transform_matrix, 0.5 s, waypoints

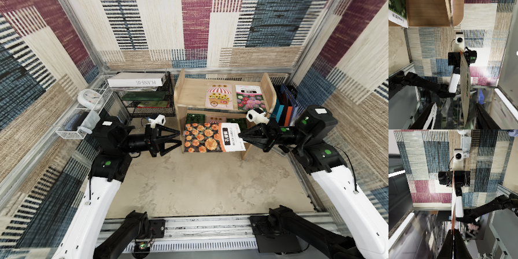R 202 -95 459, 3 100 -1, -2 -1 -100, 2. L 213 113 440, 10 -99 0, 1 0 100, 46. Camera -41 58 799, 63 -1 -78, -3 -100 -1
right matrix: 0.999 -0.016 0.034 0.202 -0.034 -0.008 0.999 -0.095 -0.016 -1.000 -0.008 0.459; gripper: 0.002
left matrix: 0.995 0.009 0.104 0.213 0.104 -0.001 -0.995 0.113 -0.009 1.000 -0.002 0.440; gripper: 0.046

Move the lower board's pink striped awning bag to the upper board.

right matrix: 0.927 -0.035 0.374 0.219 -0.375 -0.043 0.926 -0.090 -0.017 -0.998 -0.053 0.430; gripper: 0.000
left matrix: 0.914 -0.005 0.407 0.241 0.407 0.025 -0.913 0.081 -0.005 1.000 0.025 0.374; gripper: 0.048
